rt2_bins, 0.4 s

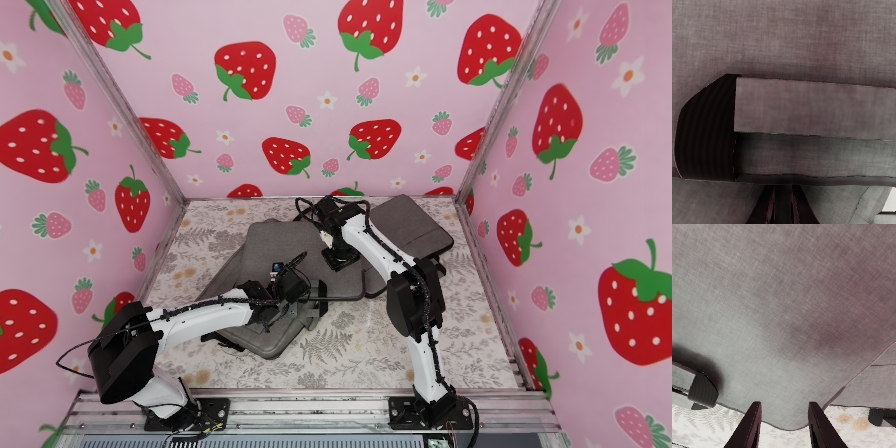R 362 -89 120, 7 4 -100, 52 -85 0, 36. L 268 84 62, 45 3 -89, 5 -100 -1, 12. Camera -92 -88 879, 63 1 -78, 0 -100 -2

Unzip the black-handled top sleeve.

0 127 130 128 128 127 127 157 127 128 131 128 127 128 255
